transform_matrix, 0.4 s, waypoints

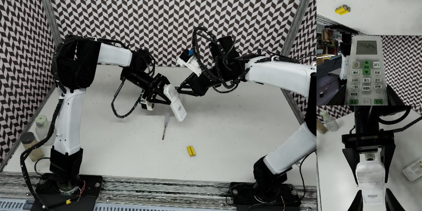R 273 -46 210, 28 75 -59, 91 -41 -8, 29. L 282 -8 158, -37 -87 -33, 93 -37 -6, 53. Camera -393 4 707, 75 4 -66, 5 -100 0
right matrix: 0.304 0.909 0.284 0.273 0.516 -0.408 0.753 -0.046 0.801 -0.082 -0.593 0.210; gripper: 0.029
left matrix: 0.072 0.926 -0.370 0.282 0.331 -0.372 -0.867 -0.008 -0.941 -0.060 -0.334 0.158; gripper: 0.053

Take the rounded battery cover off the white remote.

right matrix: 0.300 0.915 0.271 0.275 0.510 -0.394 0.764 -0.037 0.806 -0.091 -0.585 0.214; gripper: 0.028
left matrix: 0.018 0.918 -0.396 0.278 0.277 -0.385 -0.880 -0.009 -0.961 -0.094 -0.261 0.169; gripper: 0.012
